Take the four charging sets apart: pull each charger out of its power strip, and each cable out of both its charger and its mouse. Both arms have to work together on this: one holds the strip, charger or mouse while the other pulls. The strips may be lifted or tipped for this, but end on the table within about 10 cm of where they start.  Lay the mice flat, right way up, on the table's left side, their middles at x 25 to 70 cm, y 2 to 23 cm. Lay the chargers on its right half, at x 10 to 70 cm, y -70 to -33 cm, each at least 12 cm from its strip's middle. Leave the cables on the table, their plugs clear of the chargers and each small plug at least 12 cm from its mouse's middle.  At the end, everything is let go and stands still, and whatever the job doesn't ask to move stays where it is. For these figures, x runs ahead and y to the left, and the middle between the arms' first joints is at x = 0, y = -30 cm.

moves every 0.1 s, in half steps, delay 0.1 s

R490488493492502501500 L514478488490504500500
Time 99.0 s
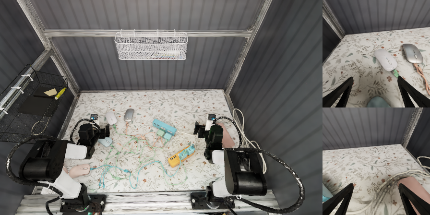C551 R564693376500534594600505498097 L408703381497544590600509499096

R480474486481506503500 L528454473481506499500
R473460483475508504500 L540428464476508500500
R482462490479510502500 L532438476481506499500
R491484481471514504500 L527460465471504499500
R491504471461516504500 L524486451460504501500
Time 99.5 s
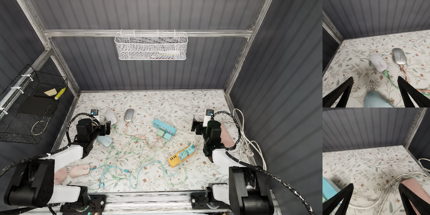C551 R558685375500540592600507497097 L415690377503548587599508492096

R483492469459516503500 L530470443457504502500
R490482476471514504500 L524462458470504501500
R492480473469514503500 L524458456468502500500
R491486467464516502500 L524466448463502501500
R482476466464514502500 L531452441460504501500
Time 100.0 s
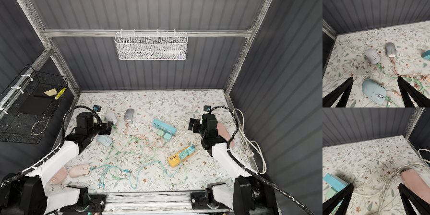C551 R553682372503558582599508490097 L421682370506565576599507486096

R490478473473514501500 L523456453470504501500
R493484468470514501500 L519456448470502501500
R494488464466516500500 L520460441466502503500
R484478464463516501500 L529446437463504501500
R491482471471514499500 L522458452472504502500
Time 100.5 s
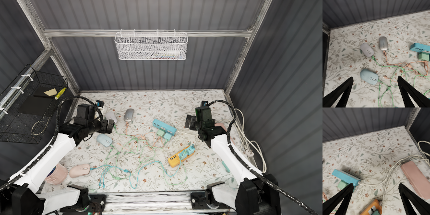C551 R549675369504568573599509486097 L427671364510574566598504480096

R492484465468514500500 L518466449466502503500
R493488461464514499500 L521472442461504504500
R486476461462514498500 L532454440459506503500
R491480467471512499500 L524460448470504501500
R493480458467514499500 L507486456477500501500
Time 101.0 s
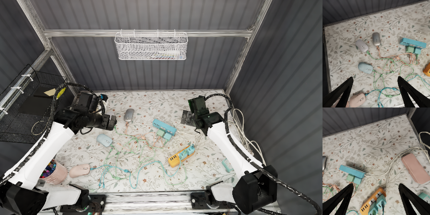C551 R543668366505580559597509479097 L435657358513584553597502474096

R492480455463514496500 L494510464482498502500
R484472460462514498500 L494512477486498502500
R494482464471510497500 L498506486490498500500
R501492460471510497500 L500502490493498500500
R501494460473508496500 L499500494
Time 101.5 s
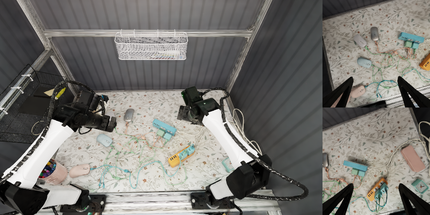C551 R540663362508589546596506472097 L435659354511588547597501474096

R494490467475508497500 L501496496
R492488470478506500500 L501494498
R495490469478506500500
R496492471481506499500
R493490471481504499500
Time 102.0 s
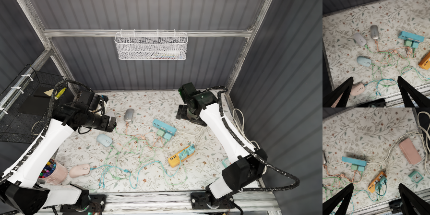C551 R538660360509592538595503469097 L435659353511588546597501475096

R494492474481504499500
R498496479484502499500
R502500480490502498500
R504502481492502497500
R504500483492500497500
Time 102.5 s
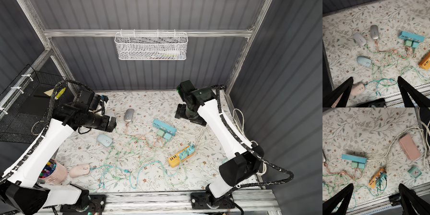C551 R536659359509594532595502467097 L435659353511588546597500475096

R503500485492500497500
R503500485494500498500
R502500490
R500500493
hold
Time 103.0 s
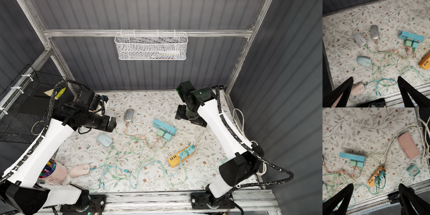C551 R537659357510595530594501467097 L435659353511588546597500475096

hold
hold
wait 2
R508508499498510503488 L524510487505508496494
R517516493494520505488 L548520473510516492494
R524524487490528508493 L569530458515522489500
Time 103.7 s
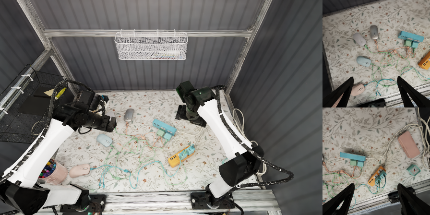C551 R537659357509595529594501466089 L436659353513588546596500473093

R522524486489524505500 L550520467514516490500
R525530481488526504489 L550514477516514487493
R527532480488528506489 L558516480518514485493
R532536476485532507493 L569528468518518485500
R525526481489524505500 L552518475515514489500
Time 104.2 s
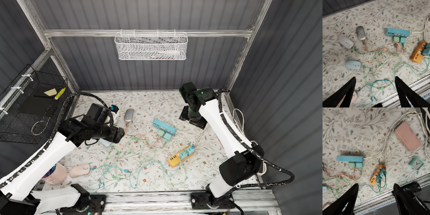C551 R541664355510597522586503450075 L450666343527584548590496456085

R524522480491524506488 L550512481518512488492
R525524478490528508488 L553512483519512487492
R531530473487532508493 L564524471519516487500
R525522478491526506500 L549518478515512489500
R523520477491526506489 L549514483518510488493
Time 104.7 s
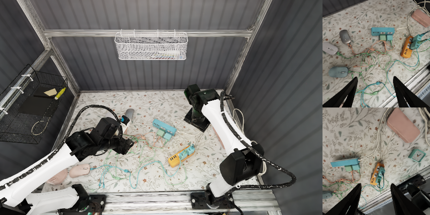C551 R545668353509599514577502436063 L462671335539579548582494443077

R523522474491526509489 L554512482520510485493
R529526472489532509493 L566520473523514484500
R523520477493524507500 L550512481518510485500
R517520480493524507488 L549508486519510484493
R515524479493526507489 L555508485520510482493
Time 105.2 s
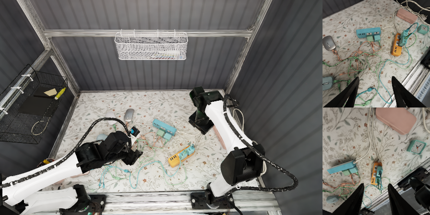C551 R548672350506599508566502425047 L473675329549573549575494434068

R518528478490532508494 L566518473521516483500
R515522481493526507500 L552512478516512487500
R509520484491518513500 L555512485518510485493
R504524483486510520500 L559514482519512484493
R505528482483506525500 L568526472520516485500
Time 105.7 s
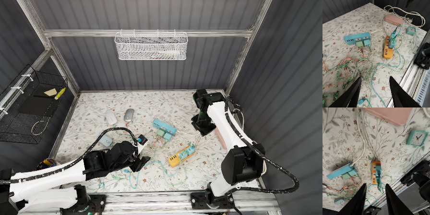C551 R550675348501600502554501416042 L484679322559565548566495425058

R503526482486502520500 L551518480516512487500
R495532482482498522494 L556516490519512484493
R491538481479496527494 L562516495521514480493
R491540481477496530500 L572528492523518482500
R489542480475494532500 L573538500523514482500
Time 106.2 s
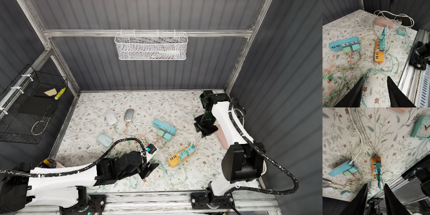C551 R551679347486599494551502414036 L496688317568559544556497417051

R485540480474494533500 L574532513523508474500
R483536479477494533500 L570526522521504471500
R487530476479494527500 L552508519518500474500
R488524475481494523495 L544496521518500474494
R488520475482494522500 L537490524517500475494
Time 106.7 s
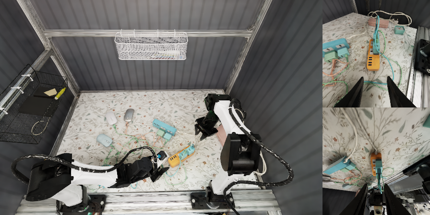C551 R549684347472595485552502415035 L507698318573551544552499415050

R490520473482496519500 L531500522515498479500
R492520473480498518500 L525506520513498485500
R493518471482498515500 L520498517510498485500
R495516472484498513500 L517492517510498485500
R495514472484498513500 L515490518509498487500
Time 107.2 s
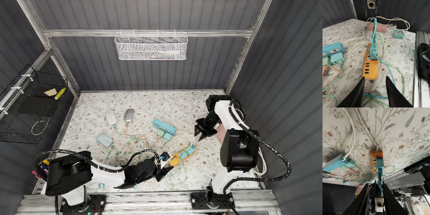C551 R548686347464591481553503415032 L513702320577544546551499414046

R496514475485498511500 L515490518511498488500
R497514473485498511500 L515492520510498490500
R497514473485498511500 L515492520510498490500
R497512473486498510500 L509488519509498491500
R498510474487498508500 L505486513507498493500
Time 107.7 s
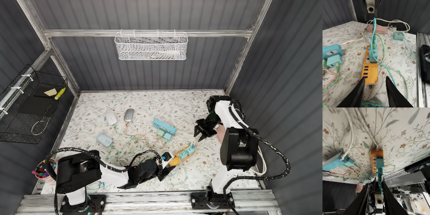C551 R547687347461590479553503415032 L515703321579541547551499414046

R497508473485498507500 L502484511506498492500
R498508474487498505500 L502486511505498493500
R498508474487498505500 L500488510506498495500
R499506477489500505500 L500490510505498496500
R500502486493500503500 L499492509505498496500
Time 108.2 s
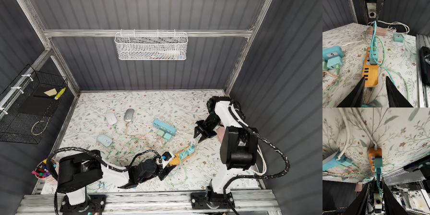C551 R547688344459588475553501415032 L516702322580538547551499414046

R500500493 L498498506
L498500503
L496502502
L496504502
L494504501
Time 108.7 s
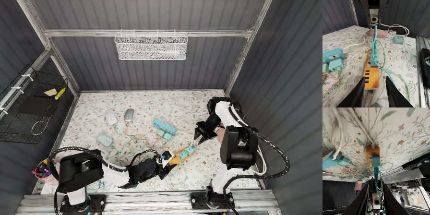C551 R547688343458587473553500415032 L516701323580536549552500415046

L496504499
L497504498
L497504498
L497504498
L497504498
L497504498
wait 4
R492522494 L522516513501500498500
R482542487500502500500 L544532528502500497500
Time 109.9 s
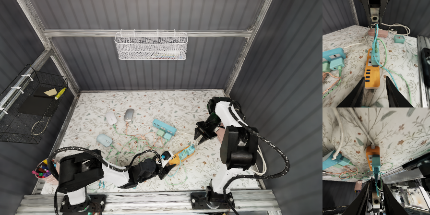C551 R547689343458587473553500415032 L516702323579536549552500415046

R482542490 L545530529
R480536501509502501494 L556514535504502491500
R480528511514504500494 L567492537507502483500
R483520510514502500500 L561482531507504483500
R485516511513502499500 L558484528508504486500
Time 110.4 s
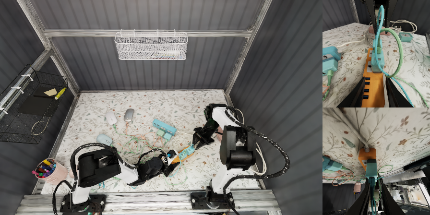C551 R544696339457586472552498415027 L525710330579535551554501416046

R484522509508500499500 L552482524506504487500
R485526507506500499500 L557478527508504486500
R488526506507498497500 L542482520506504487500
R491524509505498496500 L535482517505504489495
R494524508505498496500 L533482516504504491495
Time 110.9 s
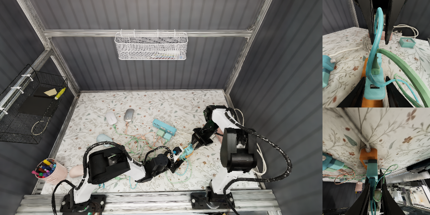C551 R542697339455585474551500414027 L531709334580531551554501416044

R496524509506496495500 L537482516504504491500
R497524508506496495500 L536484515504502491500
R497524508505496493500 L531488512503502492500
R497524508505496493500 L528490512505502493500
R499524509505496493500 L528490512505502493500
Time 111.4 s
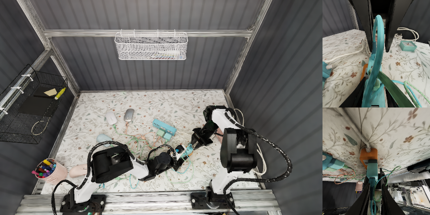C551 R542697339455585474550500414027 L535708336581528551554500416041

R497524508505496493500 L526488511505502493500
R497524508505496493500 L520488509502502494500
R499524509505496493500 L516488509502502494500
R499524509505496493500 L513490506502502494500
R499524509505496493500 L514490505502502494500
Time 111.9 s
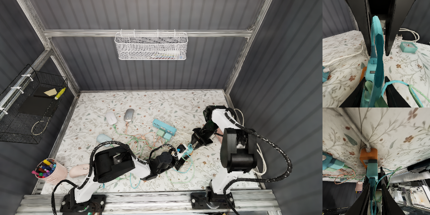C551 R542697339455585474550500414027 L537708337581527552554501416041

R499524509505496493500 L514490505502502494500
R499524509505496493500 L514490505502502494500
R497524508505496493500 L512490504
R499524509505496493500 L507492500
R499524509505496493500 L504494501
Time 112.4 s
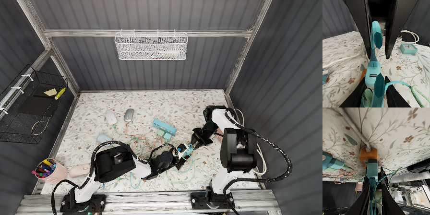C551 R542697339455585474550500414027 L538708338582525551553500415041

R499524509505496493500
R499524509505496493500
R499524509505496493500
R499524509505496493500
R499524509505496493500
R493524507505496493500 L496500499
R485524507505494493500 L490498500
R481524506505494493500 L484498499
R481526506505494493500 L482500497
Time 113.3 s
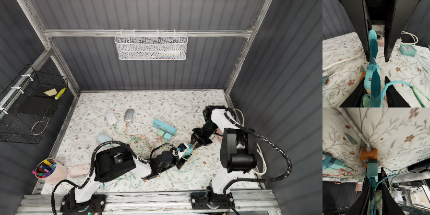C551 R541697339455585474551500414026 L538707338582524551553500415041

R485526507505494493500 L483500496
R488526506503494495500 L489500495
R491526506503494495500 L490500493
R491526506503494495500 L490500493
R491526506503494495500 L490498493
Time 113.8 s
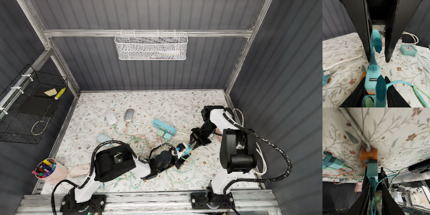C551 R540697339456586474551500414026 L537707338582524552553499415041

R494526505503496495500 L492498494
R494526505503496495500 L495492497
R495526507503496495500 L498490499
R495526507503496495500 L500494500
R497526505503496495500
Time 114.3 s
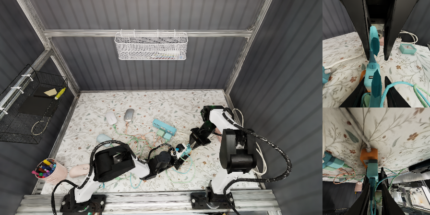C551 R540697339455586474552501414026 L536707338582525551553500415041

R497526505502496494500
R497526505502496494500
R497526505503496495500
R497526505503496495500
R497526505502496494500
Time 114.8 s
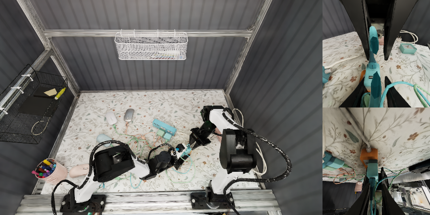C551 R540697339455586474551501414026 L536707338582525551553500415041

R504502505502498497507
R508482506501500498507
R510474507500500500505
R509476509
R507482507
R500494510502494497500 L491496499500498500494
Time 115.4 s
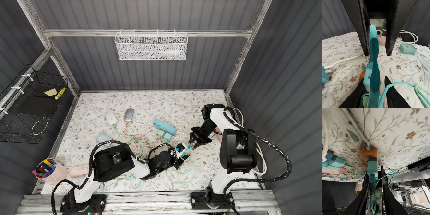C551 R540694339455586474551500414033 L536707338582525551553500415041

R493500517505490493500 L481496499500496500494
R495500518505490493500 L484496499500496500462
R497498515506492495500 L490498500500496500465
R501496513506494495500 L494500501501498498476
R504496512506496495500 L496500502501498498476
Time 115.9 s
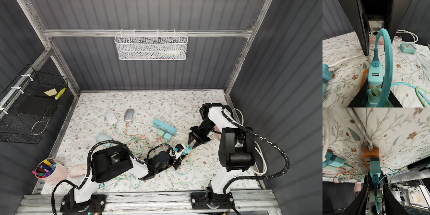C551 R540695340457586472553499415033 L535707337582526552553500415026

R499504509505496496500 L496500502501498498476
R495512507505496496500 L496500502
R492518504505498496500
R493518503
R494520501504500498494
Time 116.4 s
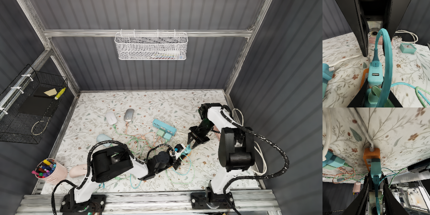C551 R539696340458587472555499417033 L534707337582525552553500416026

R494518501504500498494
R494520501
R493520500
R493518500
R495512504
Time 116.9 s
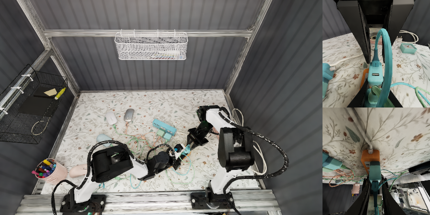C551 R538699339459587472556499417028 L534707337582525552554500416026

R497506505
R499504504
R498504503
R498504503
hold
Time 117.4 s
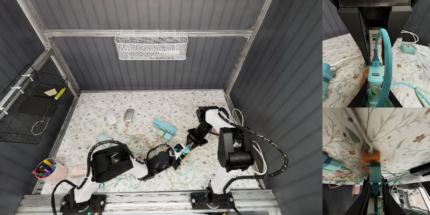C551 R537700340459587473555500417028 L534707337581525552554500416026

hold
hold
hold
hold
hold
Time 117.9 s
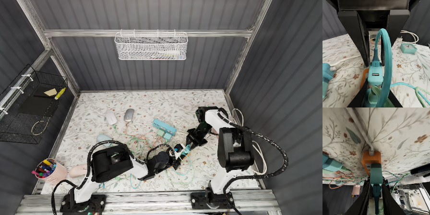C551 R537700340459587473555500416028 L534707337581525552554500416025

R501498498500500500472
R501498498500500500472
R500498500500500500486
R500498500500500500486
R500498500500500500486
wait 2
L492528494496500509490
R499498502 L482558490492500519490
R499498502502500501490 L476576488490500525490
L469598485485500531490
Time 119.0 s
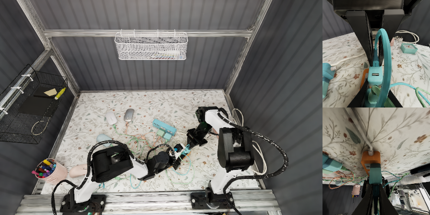C551 R537700340459587473555500416014 L534707338581525553554500416025

L462618481482500539490
R496468499500502503490 L462618481481500541490
R490438498500502507490 L462616481481500541490
R486410495499502509490 L462616481481500541490
R486416495500502510490 L461620482483500542490
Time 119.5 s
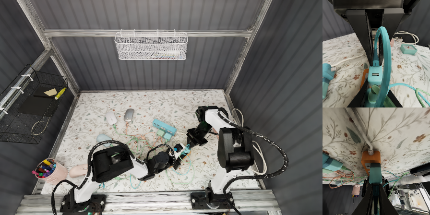C551 R537699340460588473555500417014 L534705338582522553555500416025

R487416491499504512490 L461630480480502547490
R485434490498506513490 L457646475476502552490
R484442489495504514490 L454652475477502554490
R482448487497504515490 L452658474475502556490
R480450486497504515490 L452660474474502558490
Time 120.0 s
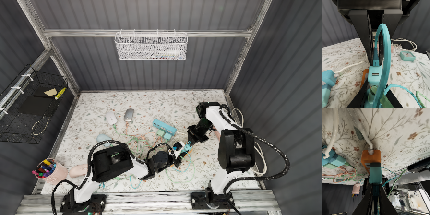C551 R538693341462589474556499417014 L535700339582515555556498417025

R482452487497504515490 L452662474474502558490
R482450487497504515490 L452662474474502558490
R482454487497504515490 L452664474473502559490
R480462486495504514490 L451672473474502562490
R480474486494504515490 L451678473471502565490
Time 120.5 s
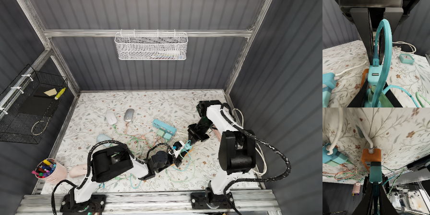C551 R537687341459588476555503416014 L534704338582520554555499417025

R489504488491502506490 L458640476477502550490
R490502486487500505490 L463622479481502545490
R500504490487500501490 L471598485484502537490
R506504495488498499490 L478576490487500530490
R510506500491498499490 L483562493488500524490
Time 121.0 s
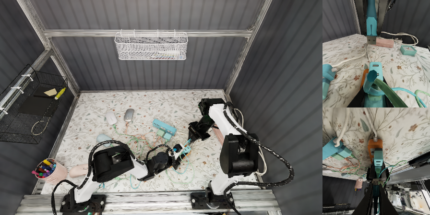C551 R537684341457587478554505416014 L534706338582521553555500416025

R509506501493498500490 L483562493488500524490
R511508505 L487552494491500520490
R513508506497498498490 L489546495492500519490
R513510509 L491540496493500517490
R514510512 L492536497492500514490
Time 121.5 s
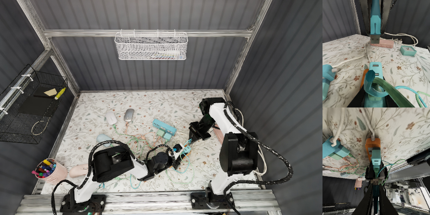C551 R537684340456586475554502416014 L534705338582521553555500416025

R515510513 L494532498494498513490
R515512513499498494490 L496526499494498513490
R519518515500496490490 L498518499496500509490
R527530521503496485490 L500510500495500507490
R527534524506494485490 L502510501495500507490
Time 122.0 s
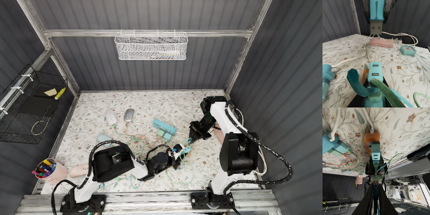C551 R536681339453584473553502415014 L534706338582521553554500416025

R527536524506494485490 L500510500495500507490
R527536524506494485490 L500512500495500507490
R527536524506496485490 L500510500495498507490
R527536524506496485490 L500510500495498507490
R526532523506496485490 L502510501495500507490
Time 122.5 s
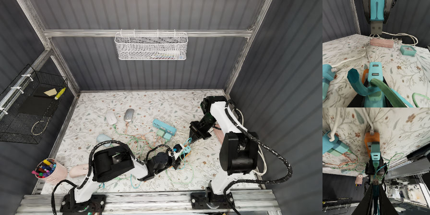C551 R537682339453583472553501415014 L534706338582521553554500416025

R522526520508496486490 L502510501495500507490
R519520515506496487490 L500510500497500505490
R515514513507496490490 L500506500
R510510507505498493490 L498504499
R505506503 L498504499
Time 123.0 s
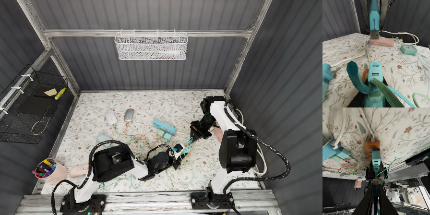C551 R539684342458587473555501416014 L534707338582523553555500416025

L498504499
L500504497
R498500496 L498504499
R498500496
R498500496
R498500496
R498500496
R498500496
R498500496
R498500496
hold
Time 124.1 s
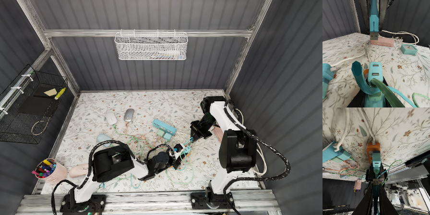C551 R540685342459587474555501417014 L534707338581523553555500416026

hold
hold
hold
R505510472 L498500499500500500514
R509522445 L498500499500500500514
R513526429 L498500499500500500513
